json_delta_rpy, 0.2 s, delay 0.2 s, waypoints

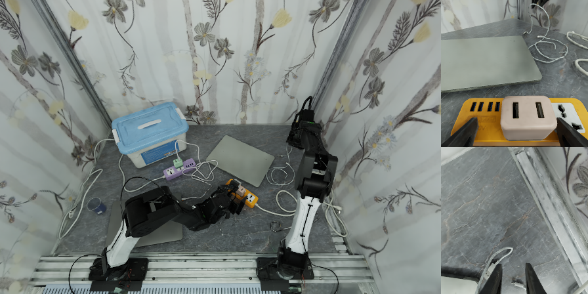R 532 -450 97, 43 -16 -89, -44 -90 -5, 24. L 294 -146 42, 71 -60 -36, -64 -76 0, 83. Camera -127 -68 887, 63 0 -78, 0 -100 0

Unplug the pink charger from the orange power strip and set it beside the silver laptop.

{"right": {"position": {"x": -69.6, "y": 90.3, "z": 50.0}, "rotation": {"roll": 7.7, "pitch": 15.9, "yaw": -3.2}}, "left": {"position": {"x": -1.9, "y": 4.3, "z": -11.4}, "rotation": {"roll": 2.1, "pitch": 1.8, "yaw": 0.1}, "grip": 0.89}}
